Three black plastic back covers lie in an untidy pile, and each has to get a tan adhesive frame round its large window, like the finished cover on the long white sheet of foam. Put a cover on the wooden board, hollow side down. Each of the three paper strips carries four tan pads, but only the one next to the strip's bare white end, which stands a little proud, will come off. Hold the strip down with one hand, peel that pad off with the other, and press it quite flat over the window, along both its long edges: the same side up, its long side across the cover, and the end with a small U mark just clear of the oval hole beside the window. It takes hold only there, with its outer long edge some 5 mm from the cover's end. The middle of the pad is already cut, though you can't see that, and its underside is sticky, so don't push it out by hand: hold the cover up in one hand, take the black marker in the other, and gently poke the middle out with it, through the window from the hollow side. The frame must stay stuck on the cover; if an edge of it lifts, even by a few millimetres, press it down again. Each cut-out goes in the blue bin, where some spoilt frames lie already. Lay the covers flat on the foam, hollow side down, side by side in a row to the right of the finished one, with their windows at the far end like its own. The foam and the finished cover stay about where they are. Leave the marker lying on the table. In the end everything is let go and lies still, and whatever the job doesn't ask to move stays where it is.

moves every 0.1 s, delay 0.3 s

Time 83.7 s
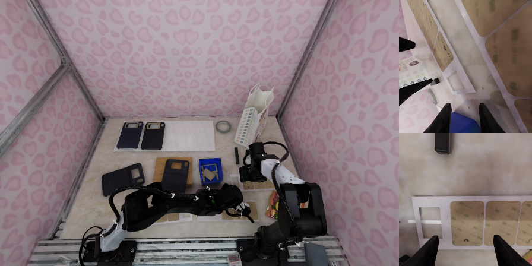C550 R561712354500598521600500502067 L540715339544567560457574448036

L501491501
L500494501
L500498501
hold
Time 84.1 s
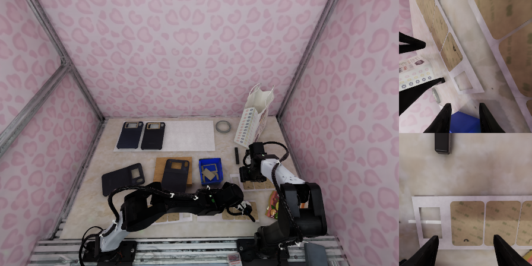C550 R561712354500598521600500502067 L541712340545565561459576449036

hold
hold
hold
hold
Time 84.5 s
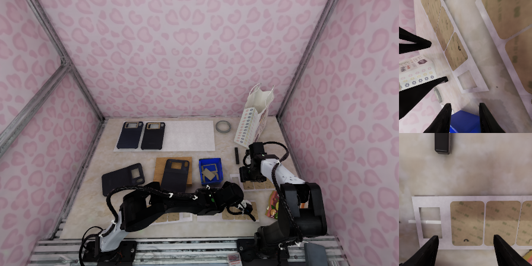C550 R561712354500598521600500502067 L542710340546564561460577449036

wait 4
R501502502502500500500 L500505501499500501464
R501503503 L501509502499500501464
R501510504504501500500 L508515505500500501485
R501517503504501501500 L514524507500499500500
R501523501 L515530506
R501524501502500500500 L510537504498499503500
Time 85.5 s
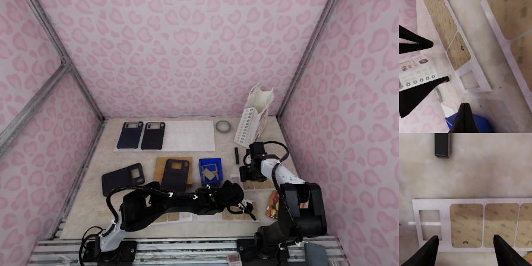C550 R562711356500597524600500502067 L542709341547563562462577449000

R499523497499500500500 L503538502499500503500
R499522490496500500500 L503534502501500500500
R499516490496500500500 L499536500500500502500
R499512492497500500500 L495542498498500506500
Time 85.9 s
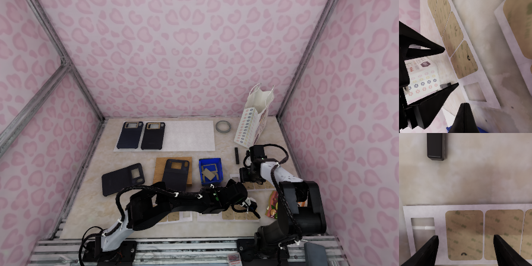C550 R562717356500597526600500501067 L547713343548562562464578449000

R499510493 L491542497497500508500
R499509493 L491537496497500508500
R499509493497500500500 L492530497498500506500
R499509493497500500500 L493527497498500506500
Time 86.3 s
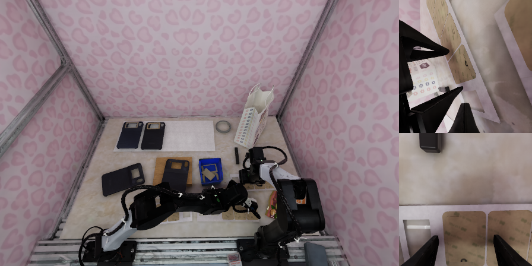C550 R562719355500597525600500501067 L549716344548561563466579450000

R499508494 L493527497498500506500
R500505495 L493527497498500506500
R500504496 L493524497498500506500
R500504496 L494517498498500504500
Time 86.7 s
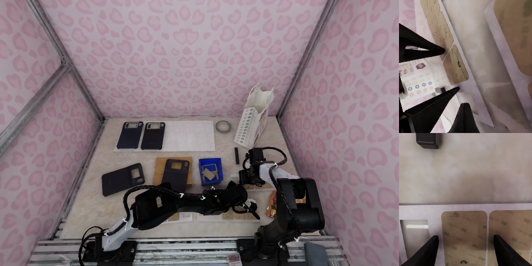C550 R562720355500597524600500501067 L548717343548561563465579449000

R500504496 L495513498499501504500
R500504496 L495513498499501504500
R500504496 L495513498499501504500
R500504496 L495513498499501504500
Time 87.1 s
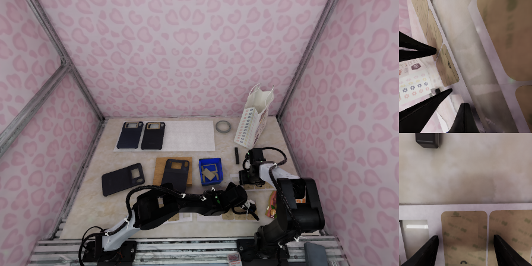C550 R562720355500597524600500501067 L548720343547562563464578449000

R500504496 L495512498499501503500
R500504496 L495512498499501503500
R500504496 L495512498498501503500
R500504496 L495512498499501503500
R500504496 L495512498499501503500
R500504496 L495512498499501503500
R500504496 L495512498499501503500
R500504496 L495512498498501503500
R500504496498500500479 L495512498499501503500
R500504496498500500479 L495512498499501503500
R498504495498499501487 L495512498499501503500
R500504495498500500495 L495512498498501504500
R500504495498500500495 L495512498498501504500
R500504495498500500495 L495512498498501504500
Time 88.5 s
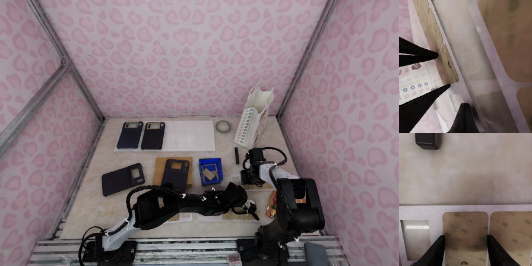C550 R562720355500597525600500501051 L548720343547562563464578449000

R500504495498500500505 L495512498498501504500
R500504495 L494512498498501504500
R500503495 L494512498499501504500
R500503495 L494512498499500504500
R500498495497500500500 L494512498499501504500
R500493494496500500500 L495512498498501504500
R497482492496501500500 L495512497498501504500
R494472490496501500500 L495512497498501504500
R490462490496502500500 L494512497498501504500
R487457488496501499500 L494512497498500505500
R488465495498500500500 L492507497497500507500
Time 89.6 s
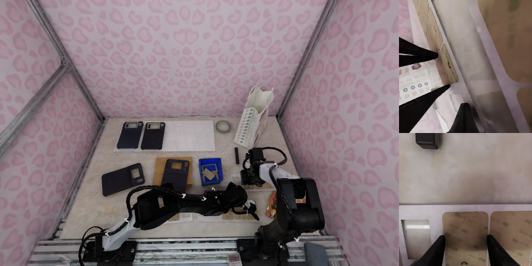C550 R562719355500597524600500500051 L548720343547562563465578449000

R492475502501499501500 L491502496495499509500
R497484502 L493495496497500506500
R498486503 L495487497499501502500
R498486503 L496487497
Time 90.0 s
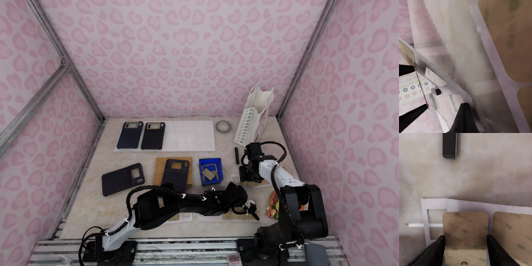C550 R559710354501597523600499501051 L548720343546563563463578449000

R498486503 L496488497
R498486503 L496488498
R498486503 L496488497
R498487503 L496488497
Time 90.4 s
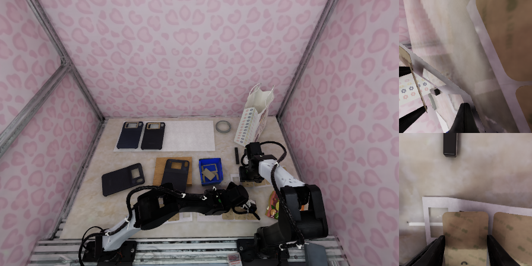C550 R559710354501597523600499501051 L548720343545564562462577448000

R498489504 L496488497
R499493506 L496488498
R499496505 L497488498
R499499504 L500489499
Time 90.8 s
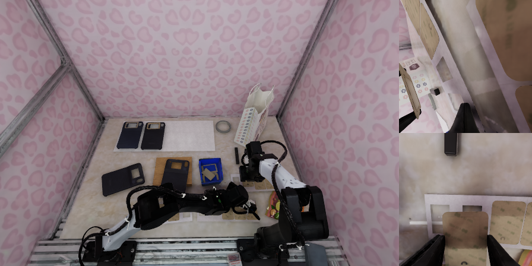C550 R559708353500598522600499501051 L548720343545564562462577448000

R499499503 L502489501
R499499503 L504489502502500497500
R500499503 L505489502502500497500
R500499503 L506489502502500496500
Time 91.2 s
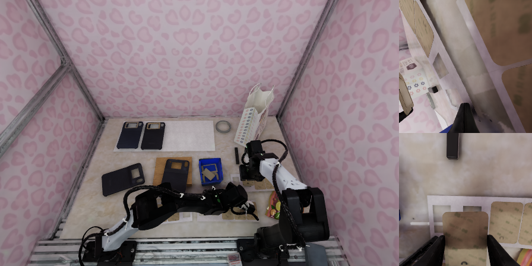C550 R559707354500597523600500501051 L546720342543567561459574447000

R500500503 L506490502501499496500
R500500502 L506490502501499496500
L506490502501499496500
L506490502501499496500
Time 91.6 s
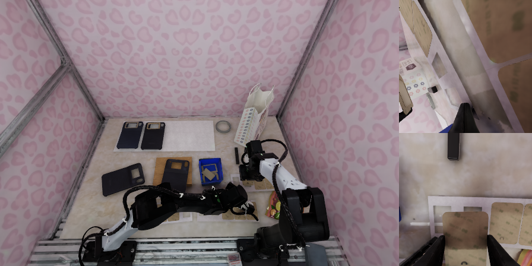C550 R559707354500597523600500501051 L545720342543567561458574447000

L506490502501499496500
L506490502501499496500
R496499499498498500500 L505482498501500495500
R490498498498495500500 L504474494501500494500
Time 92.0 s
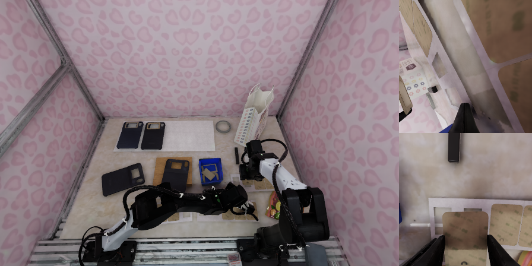C550 R558707355500597524600500501051 L545720342543567561458574447000

R466492501498483499500 L490460482502498496500
R445489501497472499500 L473454470501496498500
R427490505497462498500 L451460465503492499500
R422495507496457497500 L438468467505488498500
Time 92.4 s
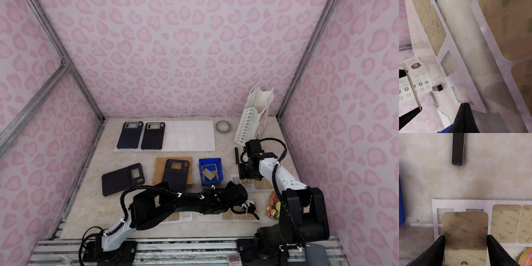C550 R555705356499597526600500505051 L546712342546564562463577448000

R421502507496455496500 L422482480507481498500
R421506508496454496500 L414489491508476497500
R423508506496454496500 L410491496510474496500
R424510505496453496500 L409489497511474495500
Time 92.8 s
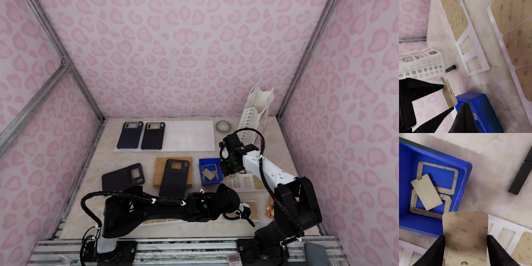C550 R528700360489596524589499546051 L529697331543560567469580449000

R425513503495453495500 L409495495512474495500
R425516501494452495500 L408502495512475496500
R433514498493453494500 L414519495511475493500
R441512495492454493500 L419530496511476490500
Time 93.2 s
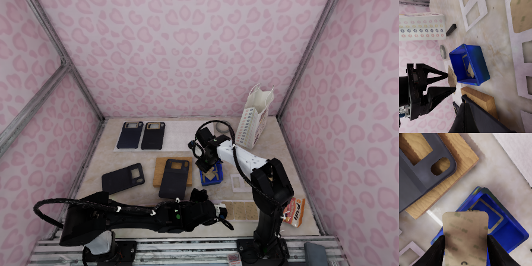C550 R500700366480596517558497581051 L501691328530551581486586451000

R453504502497468496500 L438538495507483498500
R460498509501481501500 L454538495504491506500
R482502502499490500500 L476523497502495506500
R495506498497495498500 L485516498502497506500
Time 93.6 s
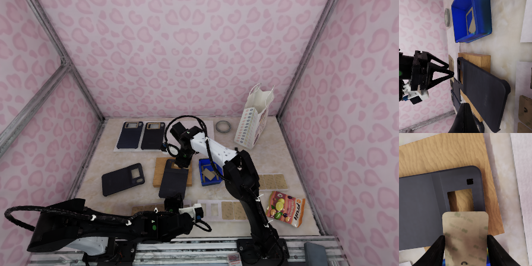C550 R474700371475596510519495598051 L476698326514543589501590457000

R504513493495497496500 L491511499502498505500
R505516492495497496500 L491510499502499506500
R505516492495497496500 L491511499502499507500
R504516493495498496500 L491511499502499507500
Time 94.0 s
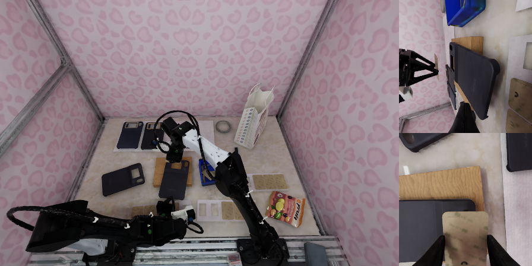C550 R468696374472595512514492599051 L472701326512543590503590457000

R504515494495498497500 L492510499502499507500
R503512495497499497500 L494506499501499505500
R501504498 L497502500
L498501500
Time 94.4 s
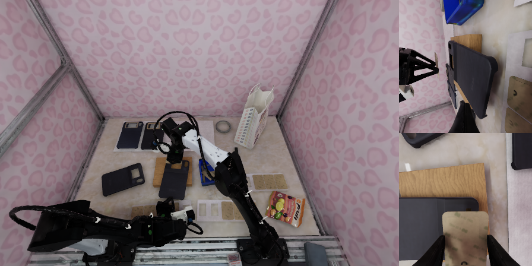C550 R469700372474596508512495599051 L471704325510542590499591458000

hold
hold
hold
hold
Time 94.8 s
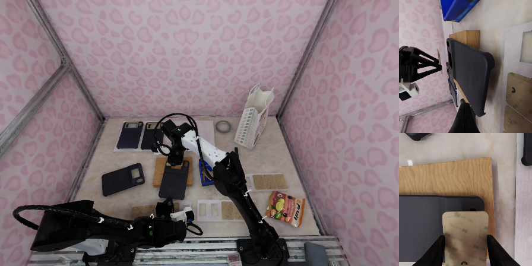C550 R469701372475597507511496599051 L470704325509542591498591458000

hold
hold
hold
L502499500
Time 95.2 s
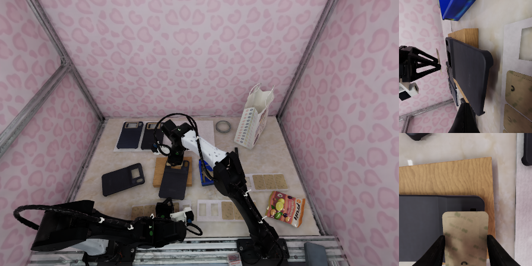C550 R469701372475597507511496599051 L469704325508542590497591458000

R500500501 L502499500500500499540
R500501502501500501500 L502499500500500499540
R500506503 L502499500500500499528
R499511503 L502499500
R499511503 L501499500
R499509504 L501499500
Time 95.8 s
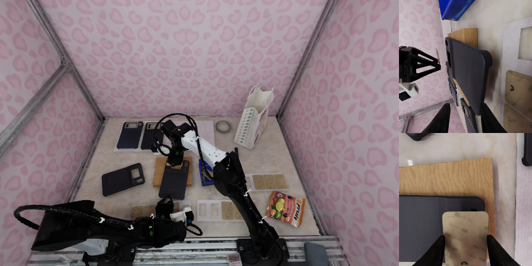C550 R469702372475597507511496599051 L469704325508542590497591458041

R499508504502501502500 L501498500
R498507505503501503500 L501498500
R500506503502501502500 L501499500
R502504501501501501500
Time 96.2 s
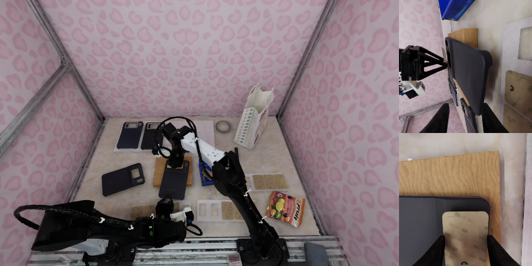C550 R469707371476597506511497599051 L469704325508542590497591458042

R502502501
R502502501
R502502501
R502502501
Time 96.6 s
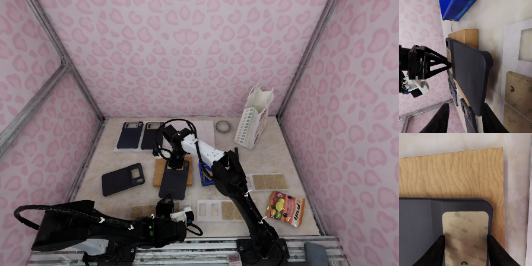C550 R469709371475597506511496599051 L470704325508542590498591458042

R502502501
R502502501
R502502501
R502502501
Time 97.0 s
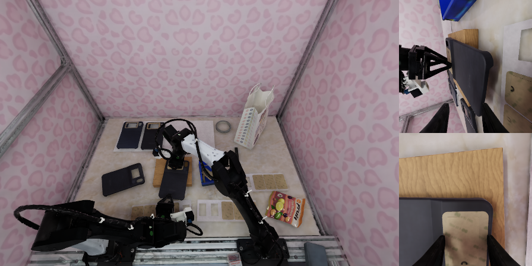C550 R469709371475597507511496599051 L470704325508542590498591458042

R501502500
R501502500
R501502500
R501502500
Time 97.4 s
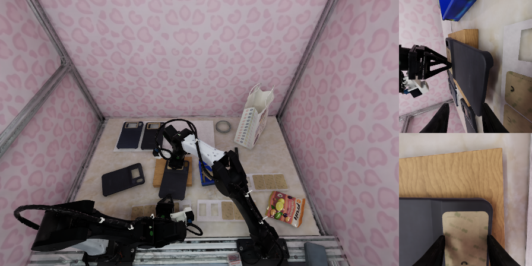C550 R469709371475597507511496599051 L470704325508542590498591458042

R501502500
R500501500499500499514
R501499500499500499508
R500496500
R500493501500500500500
R499491502
R498491502
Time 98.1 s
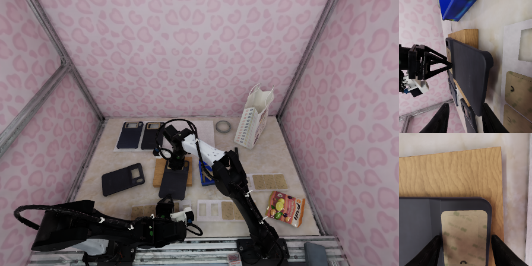C550 R470709371475597507511496599059 L470704325508542590498591458042

R498491502
R498491502
R499491503
R498491503
R498492503
R498495502
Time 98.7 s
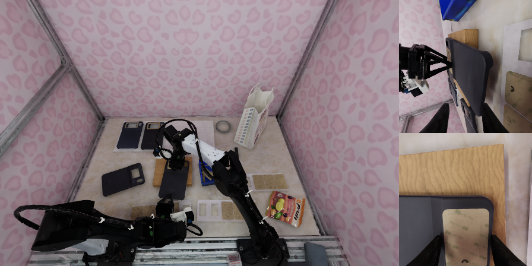C550 R470709371476597506511496599059 L470704325508542590498591458042

hold
hold
hold
hold
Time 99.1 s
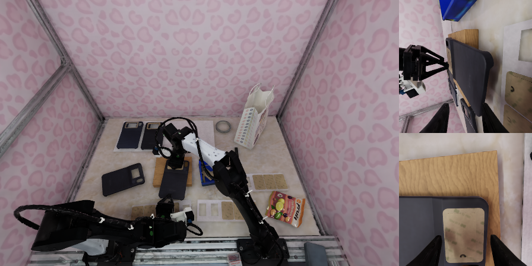C550 R470706372475597507511496599059 L470704325508542590498591458042

R500502500500500499483
R501502499499500498483
R501504498499500498490
R503506498499500497500
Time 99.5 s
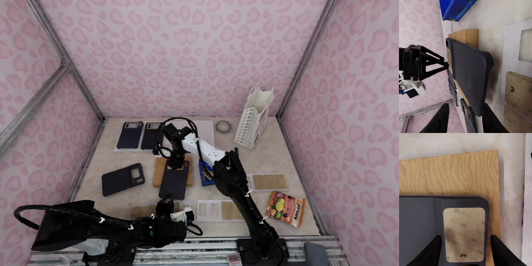C550 R470706371475597507511496599052 L470704325508542590498591458042

R503507498
R503509498
R502509499
R502509499
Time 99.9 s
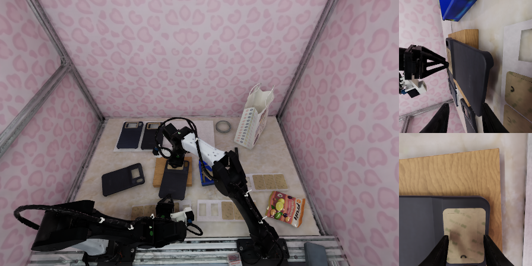C550 R470707371476597506511497599042 L470704325508542590498591458042

R501503500501500500500
R500499501501500501500
R499486501504500504500
R497473502508500507500
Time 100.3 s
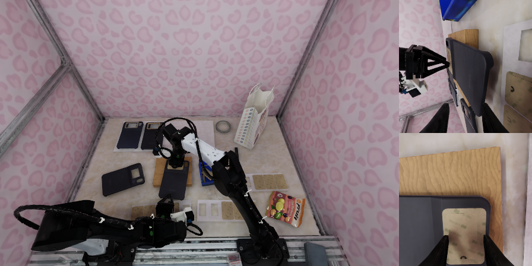C550 R470707372476597506511496599042 L470704325508542590498591458042

R506461506511506510500
R515447512513513513500
R536445520515528516500
R553448529517540519500
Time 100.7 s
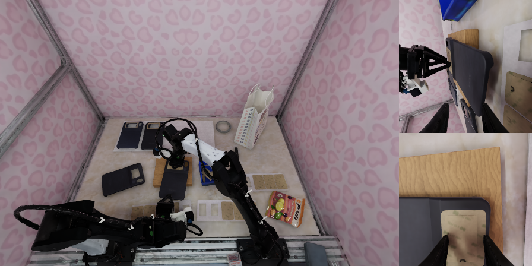C550 R470707371474596508512495599042 L470704325508542590498591458042

R572462531517548520500
R577470535519551522500
R581476532520552522500
R583477530521551522500
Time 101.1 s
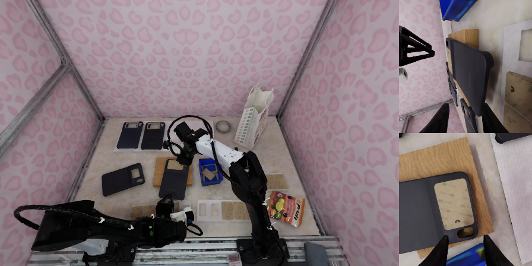C550 R487697373470592526542489590042 L470704325508542590498591458042

R584479528523551521500
R584481529524550520500
R583485531529550523500
R583487533533550525500
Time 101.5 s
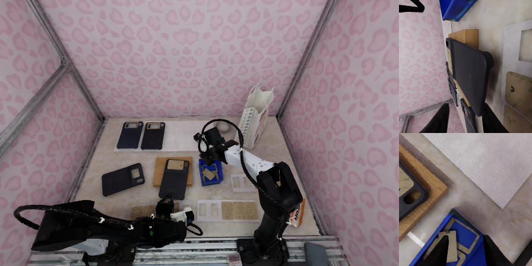C550 R517697378478584550582489555042 L470704325508542590498591458042

R571506520522540516500
R558519509509529508500
R532508507505516504500
R515503505504508503500
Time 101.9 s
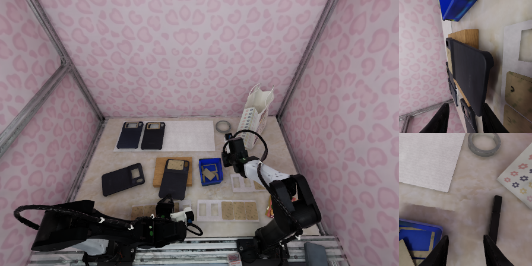C550 R545704381496573569600497508042 L470704325508542590498591458042

R504496503505504502500
R502493504506503501500
R501494503506502501500
R502494503506502501500
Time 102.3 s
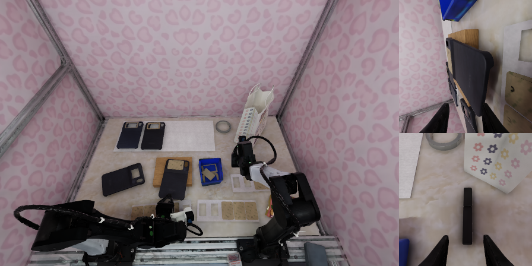C550 R552707382503573568600500496042 L470704325508542590498591458042

R502494503505502500500
R502493503504502500500
R501493503503501500500
R500495502
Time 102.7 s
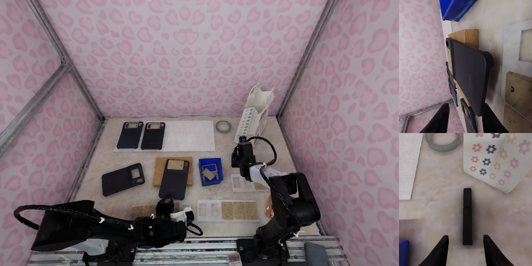C550 R552707382503572570600501495042 L470704325508542590498591458042

R500496500
R500497500
hold
hold
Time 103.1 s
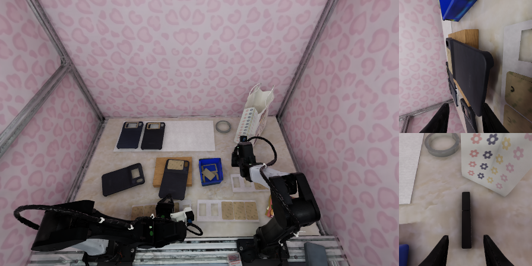C550 R553706383504570571600501494042 L470704325508542590498591458042

hold
hold
hold
hold
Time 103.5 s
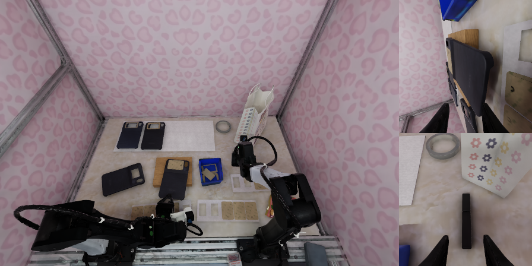C550 R553705384504569572600501494042 L470704325508542590498591458042

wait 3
R500503500501500500488 L502501501501501499500
R499504502503500500488 L503502501502501498500
R499513504503499500493 L506509503503502497500
R499521506503499501500 L509515504504502497500
R499527507 L509517510504502499500
R498529506502500500500 L508514515504501501500
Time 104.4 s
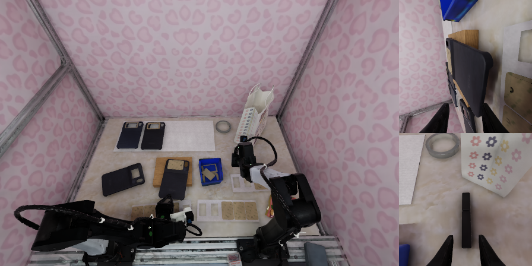C550 R553706383504569573600502494031 L470705325510541591501591459042

R498522505503500500500 L509507522503501500500
R498517505505499501500 L509506527502502501500
R500516502502500500500 L507506525501502501500
R500518498499500500500 L506506520501502502500
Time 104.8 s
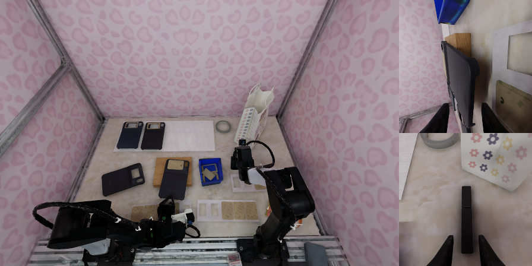C550 R553715384504569572600501494031 L471710328511538592499593462042

R500513498 L505500512502503501500
R501510499 L504495508503503501500
R500508499 L502486506506502501500
R499507500 L502478506509501500500
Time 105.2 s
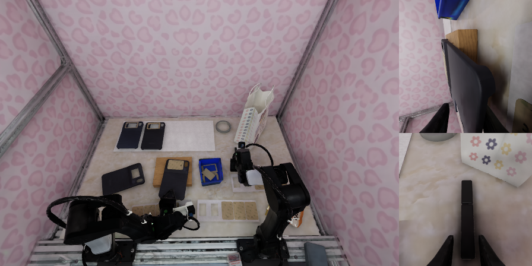C550 R553718383503569572600501494031 L471711335508536593499593464042

R499508499 L501470505512500499500
R500508499 L500462505515499498500
R500507499 L501469504511499498500
R500503499 L502479502507500498500
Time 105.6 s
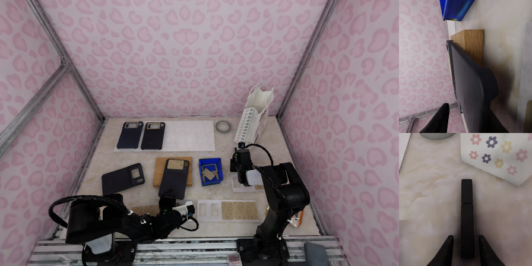C550 R553719384503569572600502494031 L470708335510530595496595470042

L504487501504500498500
L503493500
L503495500
L503496501
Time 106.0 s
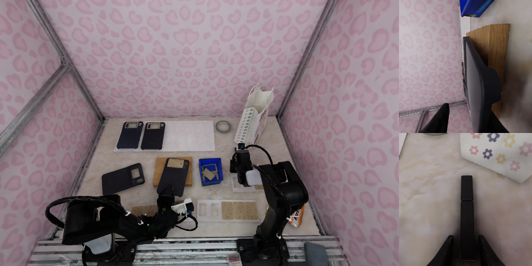C550 R553720383503569572600501494031 L469702336509522597497598478042

L503497501
L503497501
L503498500
L502499500
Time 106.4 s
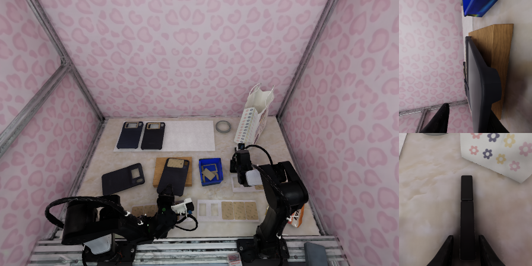C550 R553720383503569572600501494031 L470701336508521597497598479042

L502500500
hold
hold
hold
